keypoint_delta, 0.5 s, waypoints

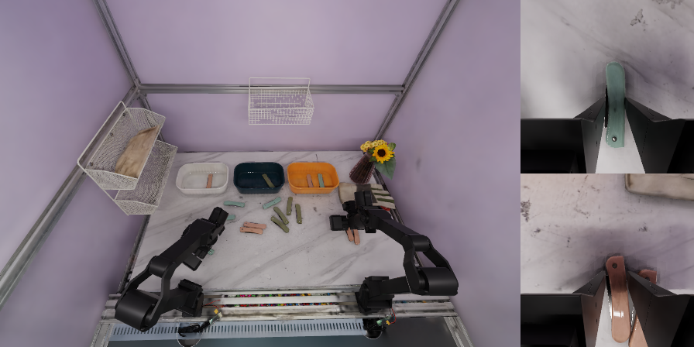R 384 863 424, -1 93 37, 100 0 4, 25. L -220 849 316, -33 93 18, 48 0 88, 19. Camera 881, 1 77 63, 100 -1 0

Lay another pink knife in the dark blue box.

R500492499524500500474500498 L500435499490500482509500516
